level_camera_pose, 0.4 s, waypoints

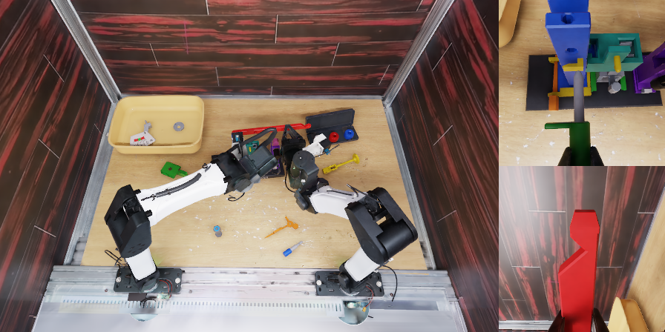R 114 763 557, -12 0 99, 2 100 0, 20. L -34 807 445, -6 78 62, 100 0 10, 14. Camera 981, -1 87 49, 100 1 0
R528691389488500599502600500020 L491702361494578562600500510014

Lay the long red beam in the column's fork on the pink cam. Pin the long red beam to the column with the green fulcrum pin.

R528691389488500599502600500000 L490702362493577564599501511000
